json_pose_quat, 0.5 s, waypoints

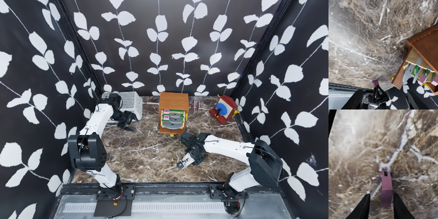R 155 -121 53, 0 0 -100, 83 55 0, 36. L 321 224 177, 11 -51 -85, 86 -38 34, 60. Camera -122 56 856, 64 -1 -77, -1 -100 1
{"right": {"position": [0.155, -0.121, 0.053], "rotation": [0.002, -0.473, -0.881, -0.001], "gripper": 0.036}, "left": {"position": [0.321, 0.224, 0.177], "rotation": [0.259, 0.826, 0.492, -0.087], "gripper": 0.060}}

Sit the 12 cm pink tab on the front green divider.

{"right": {"position": [0.160, -0.116, 0.041], "rotation": [0.000, -0.479, -0.878, -0.010]}, "left": {"position": [0.322, 0.224, 0.177], "rotation": [0.256, 0.827, 0.493, -0.088]}}
